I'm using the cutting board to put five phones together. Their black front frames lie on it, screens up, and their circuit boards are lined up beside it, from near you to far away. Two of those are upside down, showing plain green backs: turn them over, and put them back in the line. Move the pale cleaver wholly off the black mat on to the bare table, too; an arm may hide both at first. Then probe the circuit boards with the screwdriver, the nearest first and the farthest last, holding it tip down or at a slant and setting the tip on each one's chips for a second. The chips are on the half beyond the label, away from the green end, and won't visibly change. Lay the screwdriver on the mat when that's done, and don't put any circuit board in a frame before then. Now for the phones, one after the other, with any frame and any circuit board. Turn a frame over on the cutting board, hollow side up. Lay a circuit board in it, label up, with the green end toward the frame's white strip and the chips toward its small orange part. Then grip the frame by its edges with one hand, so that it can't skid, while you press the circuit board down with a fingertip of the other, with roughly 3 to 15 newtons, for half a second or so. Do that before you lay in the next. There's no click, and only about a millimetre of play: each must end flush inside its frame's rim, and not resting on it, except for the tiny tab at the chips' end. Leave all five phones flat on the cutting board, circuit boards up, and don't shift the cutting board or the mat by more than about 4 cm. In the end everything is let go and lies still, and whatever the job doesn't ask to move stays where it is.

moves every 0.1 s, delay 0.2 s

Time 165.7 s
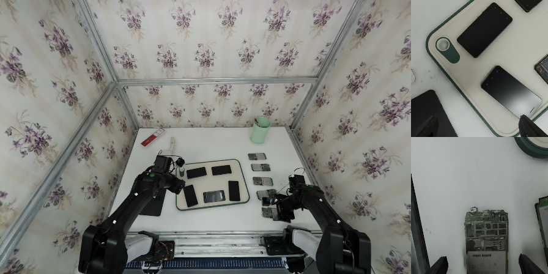C549 R581717318466594503511501599068 L463695349527587541584500445078

R501512504
R502510504
R501510503
R501507502
R501506502
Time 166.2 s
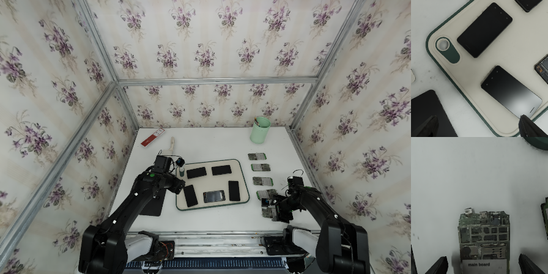C549 R581722319466594504511500599068 L463695349527587541584500445078

R501506502
R501505501
R501504500
R501502501
hold
